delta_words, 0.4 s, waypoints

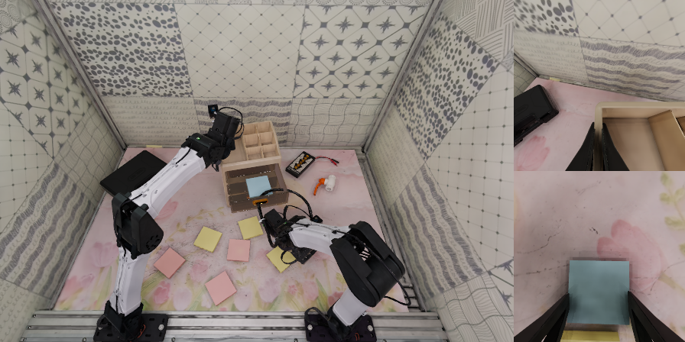R 164 854 364, 39 87 31, 62 0 -78, 74. L -133 600 645, -19 52 83, 98 1 22, 9. Camera 872, 1 77 64, 100 -1 0

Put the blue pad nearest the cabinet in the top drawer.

R right 2 up 26 near 2 tipnear 1 ccw 1 tipright 1 close 41 L right 3 up 1 near 1 tipaway 0 close 6
